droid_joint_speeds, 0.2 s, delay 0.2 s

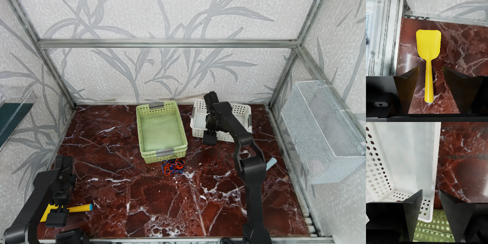R joints 14 128 111 -55 0 113, 496 -183 77, 32 7 -95, -94 18 -30, 35. L joints 13 64 39 -61 -21 -82, 149 401 64, -3 37 -93, 100 9 1, 49. Camera -122 -55 887, 64 0 -77, -1 -100 0

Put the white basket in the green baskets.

[0.00, 0.01, 0.01, -0.01, 0.00, 0.01, 1.00, 0.00, 0.00, 0.00, 0.00, 0.00, 0.00, 0.43]
